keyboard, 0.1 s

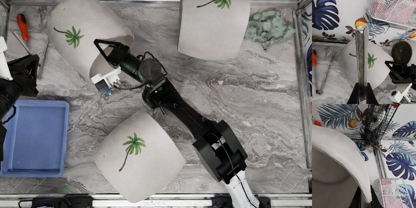R -153 688 298, -84 -13 53, 6 -99 -14, 10. L -293 591 214, 27 44 86, 95 -28 -16, 11. Camera 902, 2 98 17, 100 -2 0

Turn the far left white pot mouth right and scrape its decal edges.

R> x10 L> x11
